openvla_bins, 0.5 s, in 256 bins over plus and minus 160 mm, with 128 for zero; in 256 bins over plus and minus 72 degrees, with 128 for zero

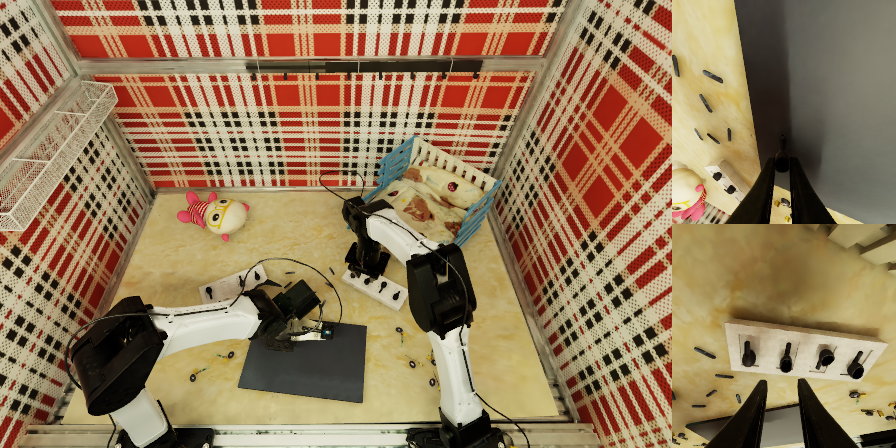R 80 140 961, 1 65 76, 91 30 -27, 30. L -119 261 885, 3 35 93, -11 93 -35, 14. Camera 885, 0 -64 -77

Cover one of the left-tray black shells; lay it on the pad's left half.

128 128 128 128 128 128 88 128 130 130 128 128 128 78
